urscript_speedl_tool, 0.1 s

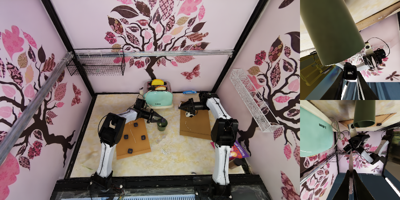R 209 698 532, -98 19 6, -6 -1 -100, 9. L 73 776 481, 95 20 -23, 29 -39 87, 30. Camera 907, 0 76 65, 100 0 0

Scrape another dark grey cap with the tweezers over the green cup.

speedl(in_tool([0.000, 0.000, 0.000, 0.00, 0.00, 0.00]), a=5) # right
rq_move(255) # right
speedl(in_tool([-0.010, -0.022, 0.008, 0.12, -0.10, -0.12]), a=5) # left
rq_move(202) # left
